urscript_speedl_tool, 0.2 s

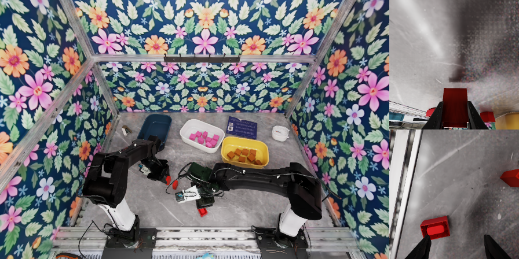R 11 792 289, -31 95 1, -27 -10 96, 66. L -138 829 398, 38 92 -13, 33 0 94, 31. Camera 875, 0 76 65, 100 0 0

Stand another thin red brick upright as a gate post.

speedl(in_tool([-0.005, -0.024, -0.009, 0.12, -0.28, -0.14]), a=5) # right
rq_move(80) # right
speedl(in_tool([0.000, 0.000, 0.000, 0.00, 0.00, 0.00]), a=5) # left
rq_move(255) # left
